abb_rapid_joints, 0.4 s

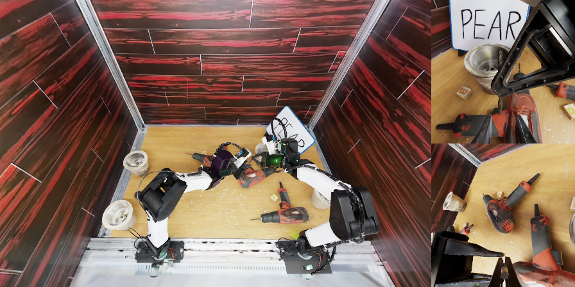R joints 10 86 52 -4 -40 21, 367 -122 166, 46 74 -49, 38 -67 -64, 4. L joints -43 106 59 27 16 6, 348 -88 143, 46 -81 -36, -87 -49 0, 24. Camera -134 62 897, 63 0 -78, 0 -100 -1
T_ROB_R: MoveAbsJ [10.5,85.9,52.0,-4.2,-39.5,20.8], vmax, fine, tool0;
T_ROB_R: g_MoveTo 3.7;
T_ROB_L: MoveAbsJ [-43.4,106.5,58.7,26.6,15.9,6.3], vmax, fine, tool0;
T_ROB_L: g_MoveTo 23.9;

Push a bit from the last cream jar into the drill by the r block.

T_ROB_R: g_MoveTo 0.0;
T_ROB_L: MoveAbsJ [-44.0,109.3,62.3,26.9,14.5,5.9], vmax, fine, tool0;
T_ROB_L: g_MoveTo 23.4;
